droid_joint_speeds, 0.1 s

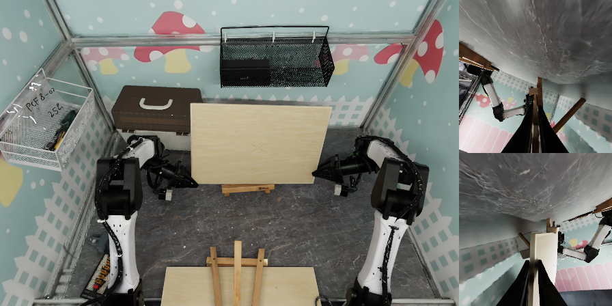R joints -15 135 105 -72 -60 98, 438 -272 89, 12 86 -49, -89 32 33, 14. L joints -1 133 102 -73 56 -96, 398 166 74, -15 -83 -54, 93 8 -37, 8. Camera -122 44 880, 64 0 -77, 0 -100 0

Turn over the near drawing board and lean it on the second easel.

[-0.01, 0.00, 0.00, 0.00, 0.01, 0.01, 0.91, 0.02, -0.01, -0.01, 0.05, 0.00, -0.06, 0.95]
